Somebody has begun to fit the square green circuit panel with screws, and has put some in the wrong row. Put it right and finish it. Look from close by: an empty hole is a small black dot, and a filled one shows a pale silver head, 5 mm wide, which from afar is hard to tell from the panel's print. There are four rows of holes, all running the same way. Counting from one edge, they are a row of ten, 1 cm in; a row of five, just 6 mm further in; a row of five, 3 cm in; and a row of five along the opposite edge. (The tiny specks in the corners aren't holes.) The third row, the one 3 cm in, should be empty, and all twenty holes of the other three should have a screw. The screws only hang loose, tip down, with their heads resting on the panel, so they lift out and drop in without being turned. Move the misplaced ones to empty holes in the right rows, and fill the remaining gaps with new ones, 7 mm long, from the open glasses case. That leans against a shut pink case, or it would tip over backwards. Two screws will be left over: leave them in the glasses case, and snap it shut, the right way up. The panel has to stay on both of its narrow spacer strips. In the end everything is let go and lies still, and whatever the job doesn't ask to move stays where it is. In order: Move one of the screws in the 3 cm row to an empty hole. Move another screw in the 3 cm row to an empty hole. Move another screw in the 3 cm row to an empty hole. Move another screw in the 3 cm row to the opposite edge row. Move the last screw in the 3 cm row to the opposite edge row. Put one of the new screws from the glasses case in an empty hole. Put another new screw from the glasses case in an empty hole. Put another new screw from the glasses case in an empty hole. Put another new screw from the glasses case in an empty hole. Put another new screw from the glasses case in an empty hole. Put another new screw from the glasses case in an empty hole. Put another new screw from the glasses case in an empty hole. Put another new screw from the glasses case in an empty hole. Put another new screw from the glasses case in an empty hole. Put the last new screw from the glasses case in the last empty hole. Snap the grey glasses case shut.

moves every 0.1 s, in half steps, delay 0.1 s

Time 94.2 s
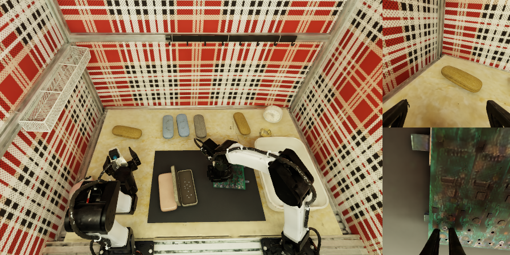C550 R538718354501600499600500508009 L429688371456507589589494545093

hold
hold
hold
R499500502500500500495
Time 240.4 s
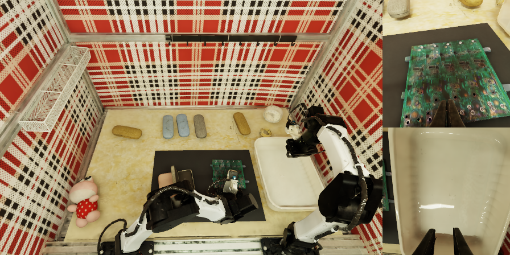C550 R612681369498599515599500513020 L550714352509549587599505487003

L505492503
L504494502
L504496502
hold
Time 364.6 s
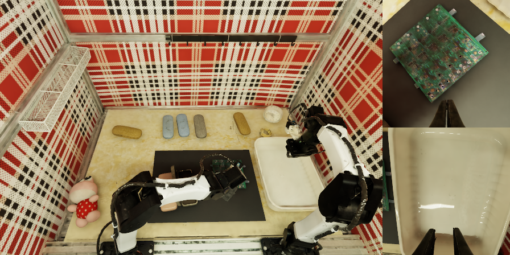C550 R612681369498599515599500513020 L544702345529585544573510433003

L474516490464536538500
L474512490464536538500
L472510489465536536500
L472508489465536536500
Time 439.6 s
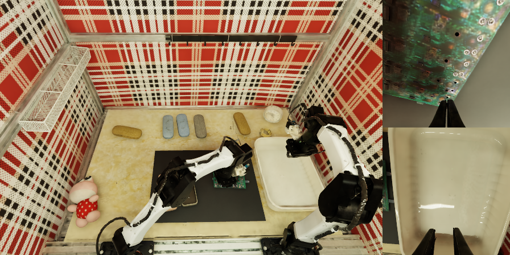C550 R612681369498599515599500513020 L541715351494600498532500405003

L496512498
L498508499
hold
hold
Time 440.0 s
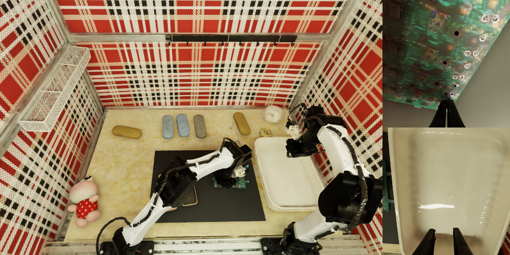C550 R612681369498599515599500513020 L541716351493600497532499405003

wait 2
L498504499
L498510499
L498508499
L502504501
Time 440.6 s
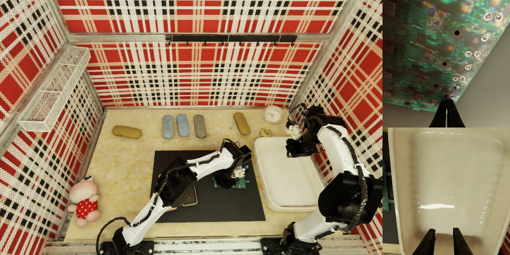C550 R612681369498599515599500513020 L541718351493600497531499405003

hold
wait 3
L502500501
L502502501
L502502501500498500514
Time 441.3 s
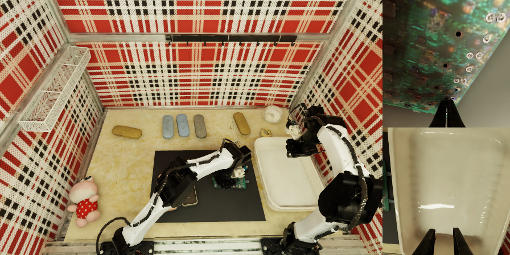C550 R612681369498599515599500513020 L541718351493600497532499405003

L502500501501498498506
hold
hold
hold
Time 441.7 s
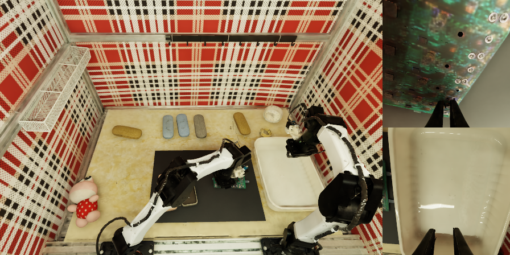C550 R612681369498599515599500513020 L540718351493600498532500405009

hold
hold
L505478503503500495500
L508458506507500490500
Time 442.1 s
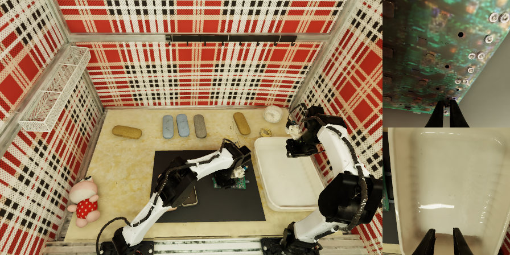C550 R612681369498599515599500513020 L540718351493600497532500405009

L508450506507500490500
L510442507508500488500
L483432503506508492500
L456422499504514495500
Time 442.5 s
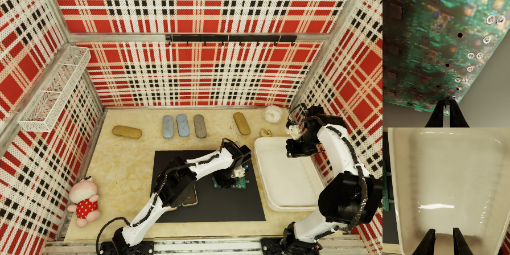C550 R612681369498599515599500513020 L541717351495600499531500405009

L450424498504516497500
L438432499504518497500
L426448493502522501500
L421460489498522504500
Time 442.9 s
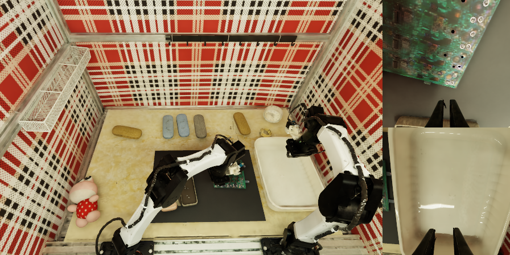C550 R612681369498599515599500513020 L530710350494600498526499403009

L423464494501524503500
L426468497504524500500
L427472496504524500500
L455472501505520498500
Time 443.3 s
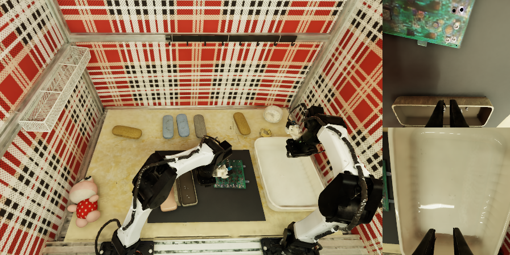C550 R612681369498599515599500513020 L518710348490599495518497402009

L469478505506520496500
L472486502505520498500
L465490499502518501500
L468486502504516500500
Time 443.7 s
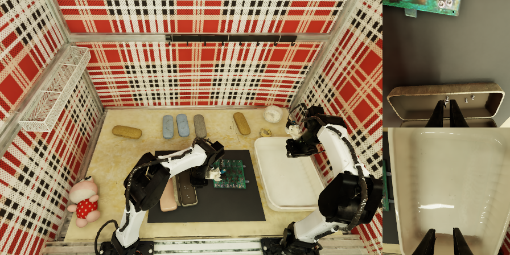C550 R612681369498599515599500513020 L512711347489599496511497401009

L478480505505514498500
L486482502506512496500
L492484503506510496500
L494490504506508496500
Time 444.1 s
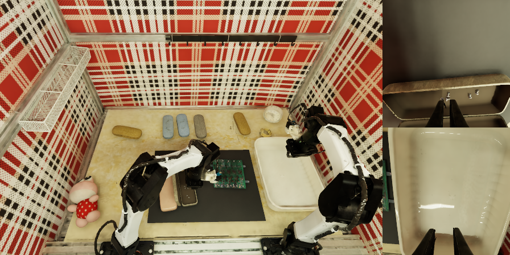C550 R612681369498599515599500513020 L508712347487599496506497400009

L494492504504506497500
L494492504504504495500
L496486505504504495500
L498482504504504497500
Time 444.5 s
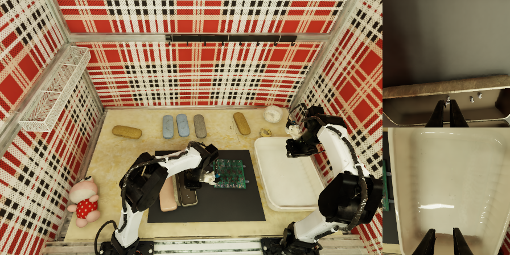C550 R612681369498599515599500513020 L506715346487599496504496400009

L502476505506504496500
L503474504506504496500
L503474504504504495500
L501474503
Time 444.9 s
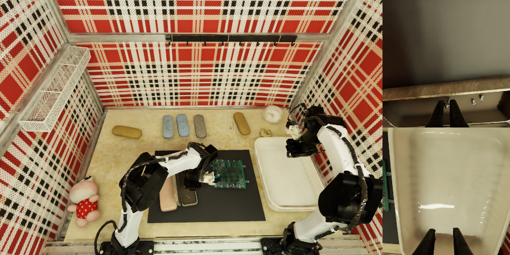C550 R612681369498599515599500513020 L506715347487599497504497400009

L500478500
L498484499
L496492498
L497498496
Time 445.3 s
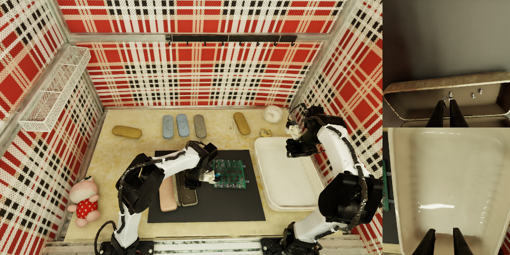C550 R612681369498599515599500513020 L507712347489599499502499400009

hold
hold
hold
hold
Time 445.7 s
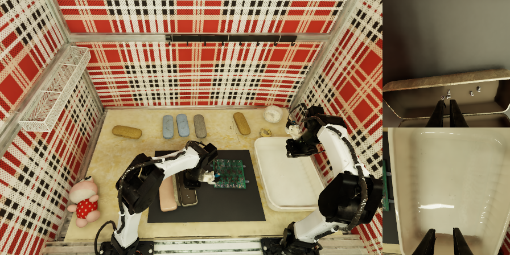C550 R612681369498599515599500513020 L506712347489599498502498400009

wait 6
L497508501
L496514500
L496520500
L494526499
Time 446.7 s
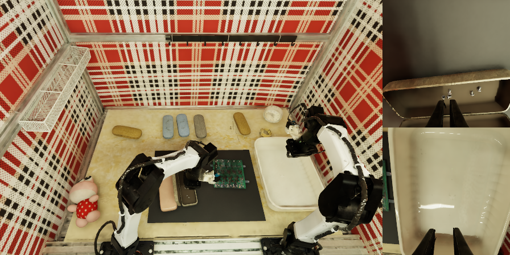C550 R612681369498599515599500513020 L506712347489599498502499400009

L492530498
L490530497
L495524497
L496520498
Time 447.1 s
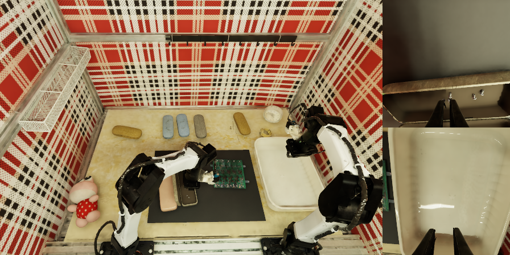C550 R612681369498599515599500513020 L506714347489599499503499400009

L496516498
L497516496
L495516496
L495516496
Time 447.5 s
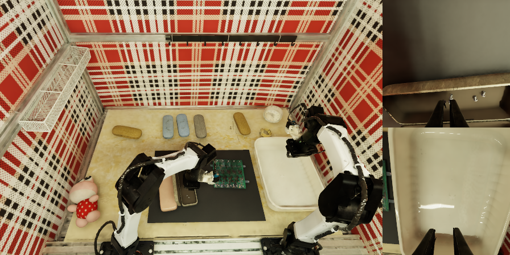C550 R612681369498599515599500513020 L506715347490599499503499400009

L495514496
L496510498
L498508499
L498506499
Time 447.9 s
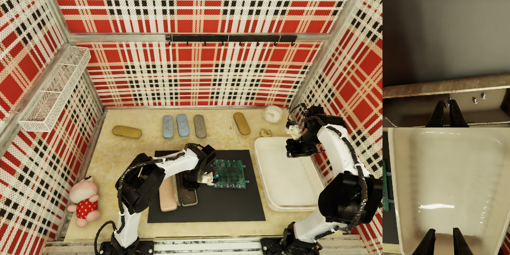C550 R612681369498599515599500513020 L505716347490599499502499400009

L498506499
L499504497
L499504497
hold
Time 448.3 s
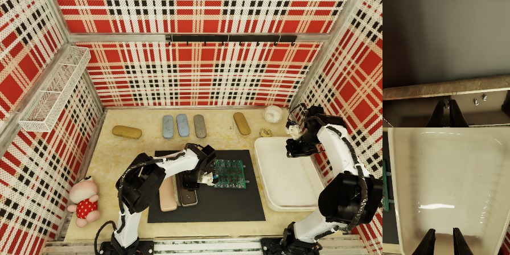C550 R612681369498599515599500513020 L505716347489599498502499400009

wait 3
L498506499
L496512498
L496516498
L496514498
L499508502
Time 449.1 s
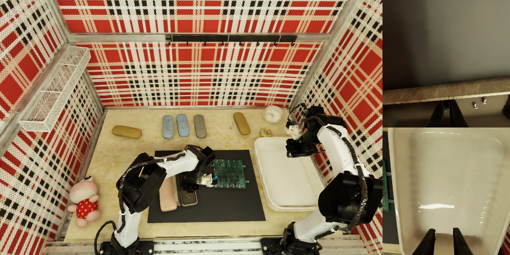C550 R612681369498599515599500513020 L504718346489599498502498400009

L501502503
L503502504
L503502504
L501502503
L501502503
L501502503
L501502503
L501500503500500500495
L502500501500500500495
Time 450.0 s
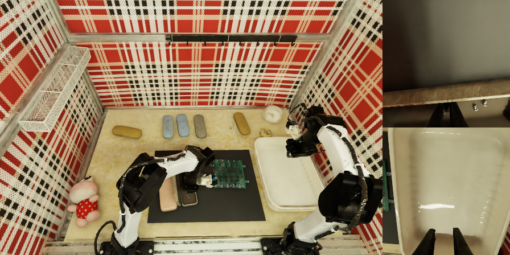C550 R612681369498599515599500513020 L504719346488599498502498400007

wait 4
L502500496498500499507
L505478503504500495500
L510456507510500489500
L513440511514500485500
L515424514518500482500
L526416506516484485500
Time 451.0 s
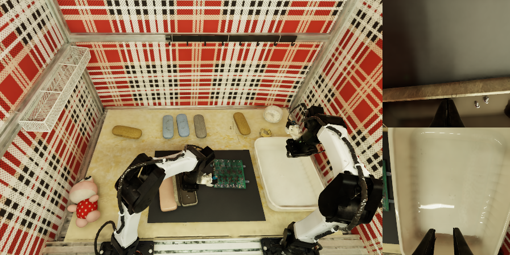C550 R612681369498599515599500513020 L505715347492600502502502400003

L537418498510468489500
L549432490503452493500
L558444486501444494500
L558468477496440498500
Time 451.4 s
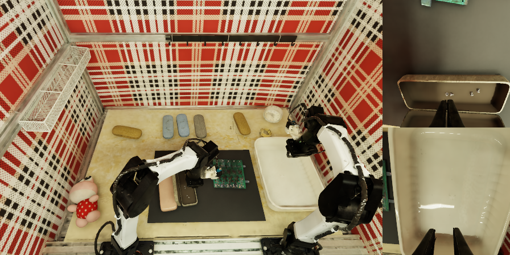C550 R612681369498599515599500513020 L511706348495600506515507401003

L555486473493438501500
L559492471493436501500
L564488473494434499500
L568484475496434498500
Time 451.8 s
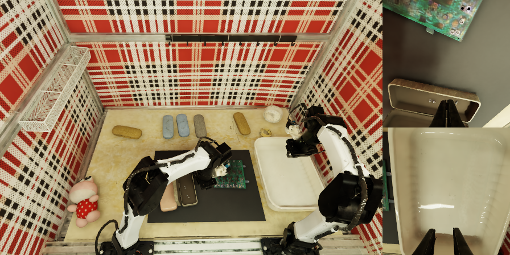C550 R612681369498599515599500513020 L521705345494600502540505409003

L568484475496434498500
L564484473496434500500
L561486474494434499500
L559486475494434499500
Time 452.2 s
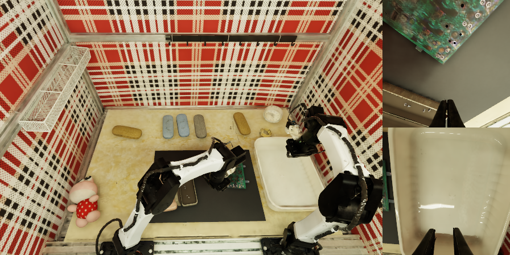C550 R612681369498599515599500513020 L533705342495600499564503424003

L554488475495434502500
L552494476495434502500
L548502474495434502500
L533522478495438502500
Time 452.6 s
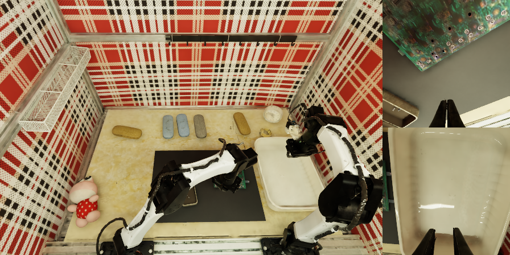C550 R612681369498599515599500513020 L543706340496600496584501445003

L521532484495444502500
L515530492497454501500
L511532496500468500500
L510530498501480498500
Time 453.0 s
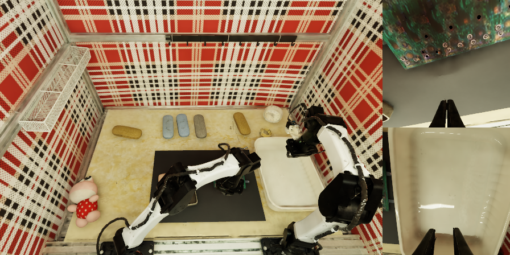C550 R612681369498599515599500513020 L546711337496600492594501467003

L508528497501488498500
L509522500501494498500
L509518500
L506518501
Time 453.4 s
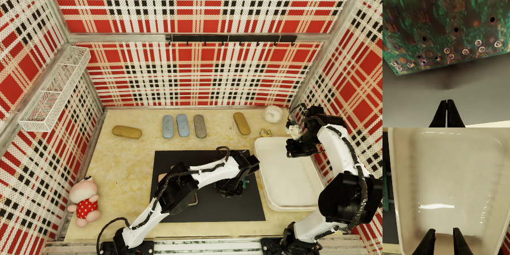C550 R612681369498599515599500513020 L546715337496600491596501472003

L503518499
L503518499
L504512500
L504506500
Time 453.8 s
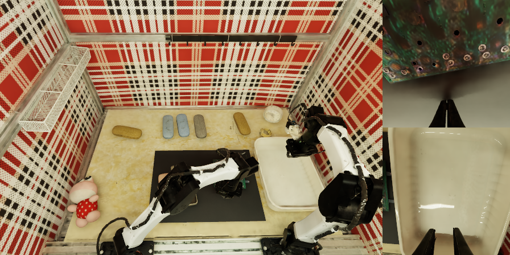C550 R612681369498599515599500513020 L546718337497600491596501472003

L504502500
hold
hold
hold
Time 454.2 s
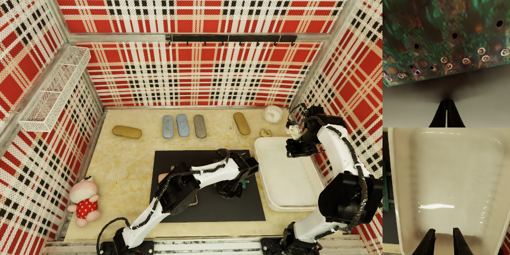C550 R612681369498599515599500513020 L547719337497600491596500472003

L501500498502496501514
L501500498502498501510
L501500498500498500505
hold
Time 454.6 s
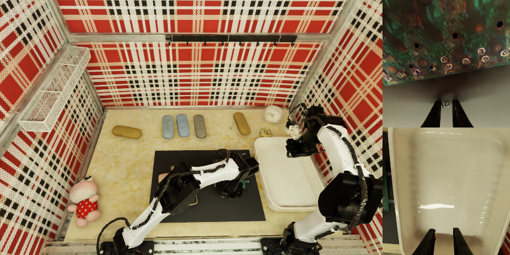C550 R612681369498599515599500513020 L547719337497600492596500473014

hold
hold
hold
L500458500505502498506
L500414500511502496506
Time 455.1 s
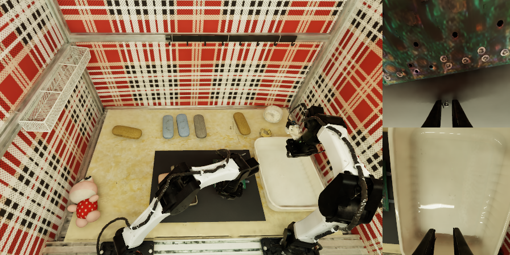C550 R612681369498599515599500513020 L547719337497600492596501474015

L499402497527504491500
L500394500543504485500
L497408501554506480500
L505430509559504475500
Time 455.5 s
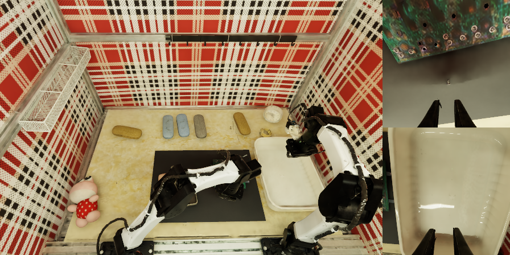C550 R612681369498599515599500513020 L546711334498600500596502471019

L509454518561504474500
L515464525562502472500
L520462527565502471500
L525454527567502468500
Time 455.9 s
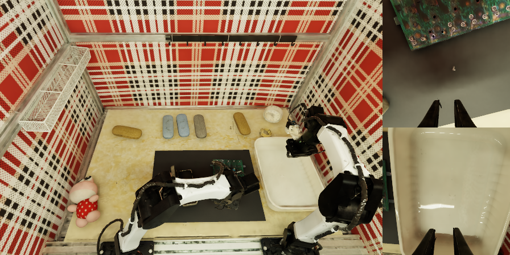C550 R612681369498599515599500513020 L542710330504597526594505466019

L526446528568502464500
L526444528567502463500
L528440529567500463500
L529438527567500463500
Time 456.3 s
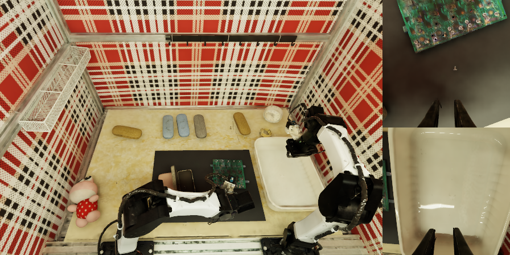C550 R612681369498599515599500513020 L541711328513588547593506463019

L528438525567502463500
L524436523567502463500
L525436526564502464500
L527436526561502465500
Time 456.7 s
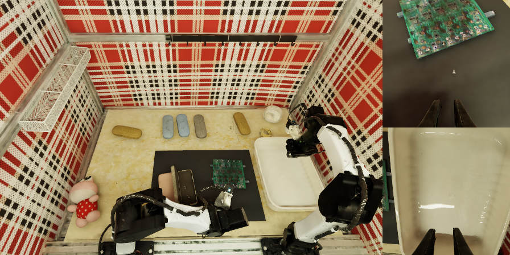C550 R612681369498599515599500513020 L540713327524569568591508460019

L531448533546500469500
L532458535533496474500
L531466533521496479500
L522480528515496487500
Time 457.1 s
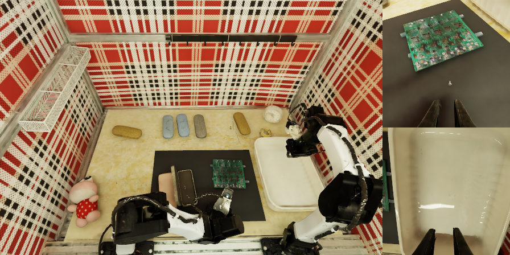C550 R612681369498599515599500513020 L543711329532556576591505459019

L514486527513496491500
L509490527512496493500
L506492525510496494500
L507492523510496494500
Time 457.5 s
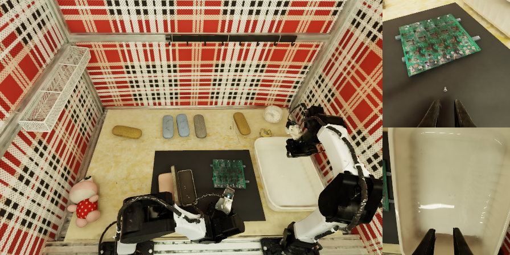C550 R612681369498599515599500513020 L545713331533554578591504459019

L507492523510496494500
L507490521509496495500
L505486518509496495500
L505480518509496495500
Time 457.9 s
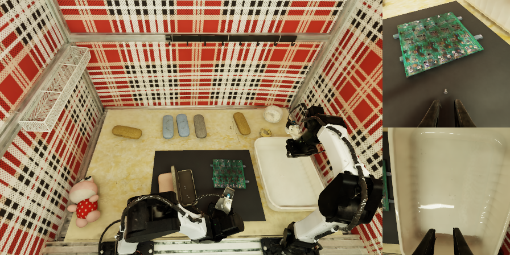C550 R612681369498599515599500513020 L545715332533553578591504459019

L506478516507498495500
L504478515507496495500
L504480515507496495500
L503480512506498496500
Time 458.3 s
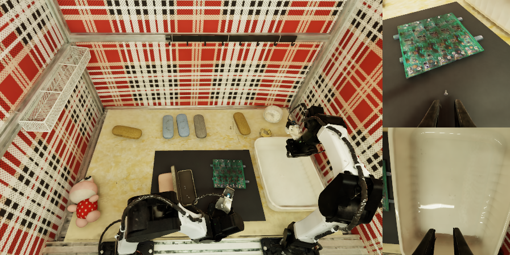C550 R612681369498599515599500513020 L545714333533552579591504460019

L505484509506498496500
L504488506
L503490504
L502494501
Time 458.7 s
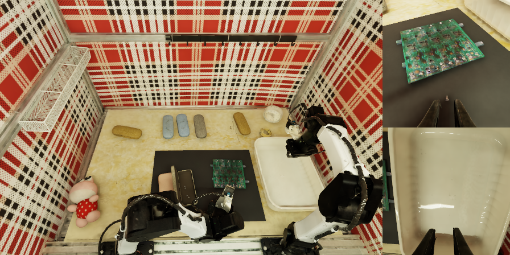C550 R612681369498599515599500513020 L546713334533550580592504460019

L503496499
L503496499
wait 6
L503508504
L503518508500496500500
L504526511
L503532512
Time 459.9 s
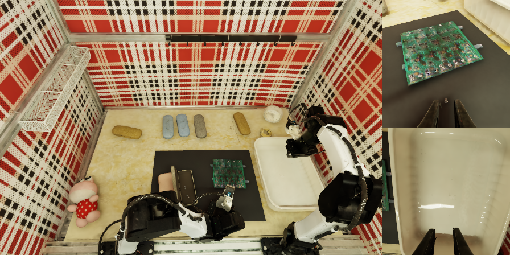C550 R612681369498599515599500513020 L546713334533549581592503461019

L499534511499494502500
L499530511
L502528510
L501528512498494499500
